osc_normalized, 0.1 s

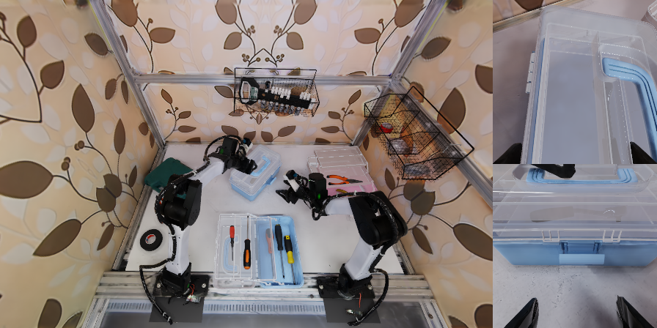R 395 -101 76, 56 72 -42, 79 -61 0, 61. L 498 58 122, 48 -55 -68, -60 -77 20, 79. Camera -130 60 882, 64 1 -77, 1 -100 0

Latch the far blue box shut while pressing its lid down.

[0.001, 0.000, 0.007, 0.000, 0.000, 0.000, -0.33, 0.000, 0.000, 0.000, 0.000, 0.000, 0.000, -0.37]
